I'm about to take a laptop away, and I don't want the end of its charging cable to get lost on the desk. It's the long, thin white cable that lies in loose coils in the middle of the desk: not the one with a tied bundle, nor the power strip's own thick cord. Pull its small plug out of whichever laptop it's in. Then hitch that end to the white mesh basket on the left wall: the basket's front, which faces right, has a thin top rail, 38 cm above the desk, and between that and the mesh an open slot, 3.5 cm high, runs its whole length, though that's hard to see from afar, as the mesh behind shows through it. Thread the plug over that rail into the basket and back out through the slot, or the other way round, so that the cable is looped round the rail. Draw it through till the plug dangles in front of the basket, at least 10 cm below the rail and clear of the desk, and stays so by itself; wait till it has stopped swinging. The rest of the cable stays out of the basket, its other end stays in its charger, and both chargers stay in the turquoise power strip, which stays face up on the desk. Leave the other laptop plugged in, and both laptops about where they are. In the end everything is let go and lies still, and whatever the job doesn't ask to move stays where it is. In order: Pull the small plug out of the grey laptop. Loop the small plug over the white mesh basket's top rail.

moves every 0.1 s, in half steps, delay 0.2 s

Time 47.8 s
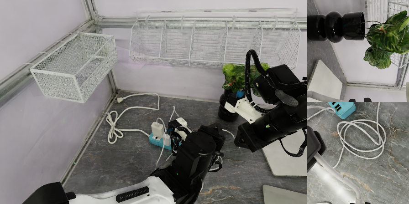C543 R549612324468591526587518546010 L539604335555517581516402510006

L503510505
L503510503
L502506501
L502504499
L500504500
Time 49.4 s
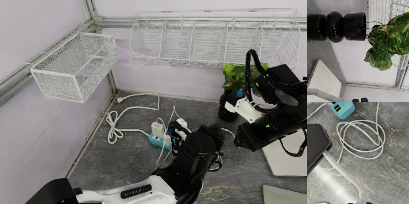C543 R550612325468591526587517546021 L540605336556517581514402511003

hold
hold
hold
hold
R520478490
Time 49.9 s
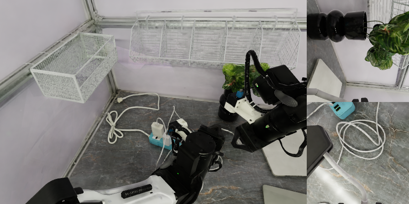C543 R549612325468591526587517546030 L540605336556517581514402511003

R541458483
R546452477505500503500 L473484501501496510498
R543448476508498508500 L447470504503492518498
R536452478513496509500 L425454506503490526498
R515460488521492515500 L420432509505488528498
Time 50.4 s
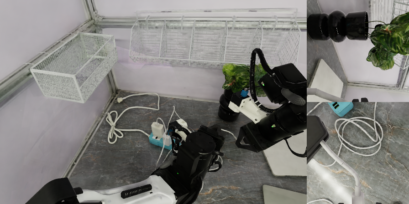C543 R553610323468591526587518546030 L539606336555519581517402512003

R501470498526490518500 L426430511504488532498
R495474503530490521500 L433436514501490535498
R491468513535490524500 L436444515498488540498
R490464515540490525500 L434446516498488540498
R488458518542490526500 L436444515499488542498
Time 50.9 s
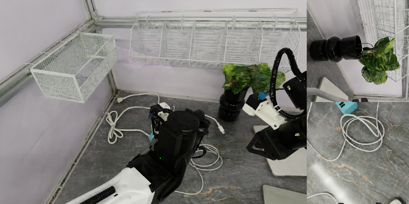C543 R556607318460586531584521550030 L525592340546523586529405510003

R491458521534492520500 L450464507498490532498
R491456521534492520500 L450460505498490532498
R491460521535492522500 L446456506499490533498
R492466510535492524500 L435436513499488535498
R495464512530492519500 L449448510501490527498
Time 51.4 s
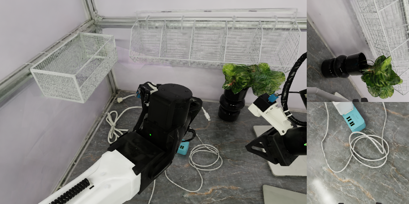C543 R554605318449575543580522556030 L517582344536530588546412512003

R494456516532492518500 L448454508500490529498
R492454517535492522500 L448464508497488534498
R494460510537492523500 L438450515498486538498
R496462509530494519500 L452462513498488530498
R493454512532494520500 L450470514496488532498
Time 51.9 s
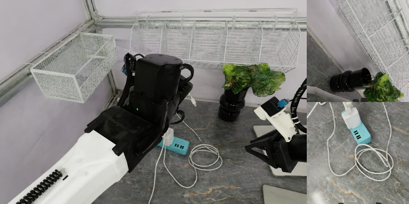C543 R553605317440563549575523562030 L508568347526533591557419513003

R493450514537494521500 L446474515493488535498
R494456508537494523500 L437462521496486538498
R494454508538494525500 L428452524498486538498
R494448510541494528500 L423456523496486540498
R494446510541494528500 L425462522496486540498
